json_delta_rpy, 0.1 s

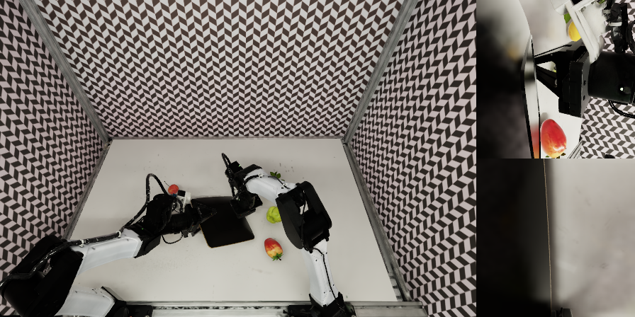R 336 -82 13, -1 2 -100, 45 -89 -2, 0. L 275 39 113, 39 -82 -41, 16 -38 91, 56. Camera -112 -58 886, 64 0 -77, 0 -100 0

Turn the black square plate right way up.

{"right": {"position": {"x": 3.8, "y": -6.8, "z": 6.5}, "rotation": {"roll": 0.2, "pitch": 0.0, "yaw": 0.1}}, "left": {"position": {"x": 2.0, "y": -3.5, "z": 7.5}, "rotation": {"roll": -1.6, "pitch": -1.0, "yaw": 0.1}, "grip": 0.38}}
